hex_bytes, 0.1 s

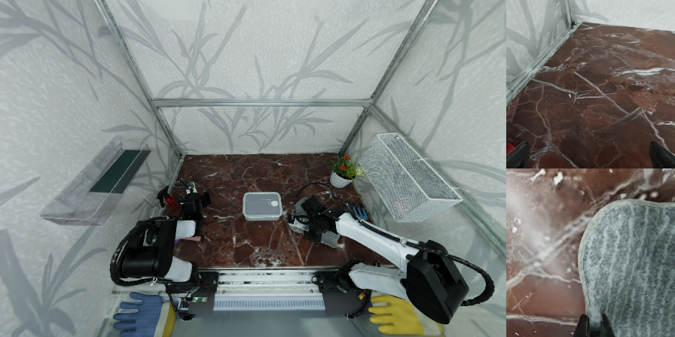R 253 756 236, -7 99 8, 39 -5 92, 8. L -308 722 420, -35 42 84, 93 6 36, 95. Camera 801, 0 77 64, 100 0 0

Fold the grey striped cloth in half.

7FE8C874681285685BFFF800800800800800800000
